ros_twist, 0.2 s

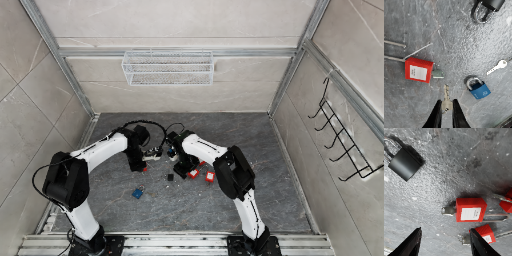R 291 -44 65, -6 -5 -100, 75 -66 -1, 58. L 303 181 87, -2 1 -100, -91 -41 2, 16. Camera -120 -65 880, 65 0 -76, 0 -100 0

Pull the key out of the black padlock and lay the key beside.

right_twist: {linear: {x: 0.001, y: -0.060, z: 0.002}, angular: {x: 0.00, y: -0.02, z: -0.52}}
right_gripper: {position: 0.058}
left_twist: {linear: {x: -0.070, y: -0.114, z: -0.025}, angular: {x: 0.03, y: 0.01, z: -0.39}}
left_gripper: {position: 0.009}
